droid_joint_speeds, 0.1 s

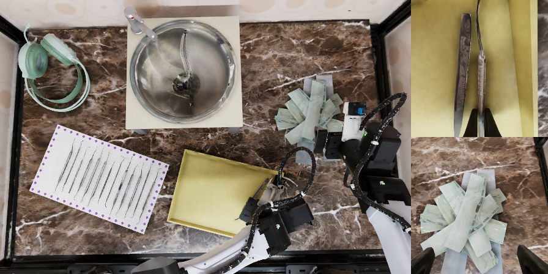R joints -5 89 54 -16 -3 -5, 401 -332 115, 63 0 -78, 1 -100 1, 94. L joints -68 137 111 -61 -4 -40, 183 -132 18, 8 -3 -100, -48 -88 -1, 6. Camera 282 2 885, 13 1 -99, -1 -100 -2

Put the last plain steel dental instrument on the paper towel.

[0.00, 0.00, 0.00, 0.00, 0.00, 0.00, 0.00, 0.00, 0.00, 0.17, -0.17, 0.02, -0.01, 1.00]
